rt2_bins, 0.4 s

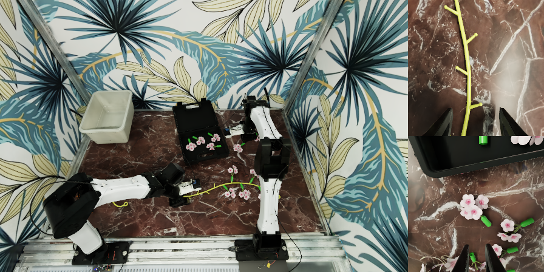R 472 -294 82, 7 3 -100, 100 5 7, 20. L 207 -12 25, 7 -49 -87, -98 -19 2, 55. Camera -99 -74 880, 60 -2 -80, -2 -100 1

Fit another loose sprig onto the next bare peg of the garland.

0 139 123 120 129 123 143 200 128 128 128 127 127 128 103
